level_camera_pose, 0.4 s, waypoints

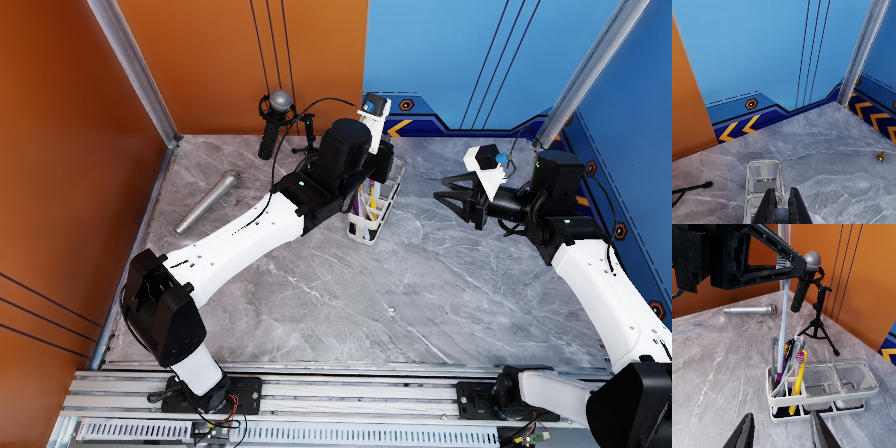R 208 557 429, -82 28 50, 52 0 86, 34. L 89 507 511, 51 26 82, 85 -6 -52, 8. Camera 849, 0 85 53, 100 0 0
R552639357418528550552500586034 L522627378551526582585494448008

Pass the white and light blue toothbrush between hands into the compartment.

L523653376552523582585493448000
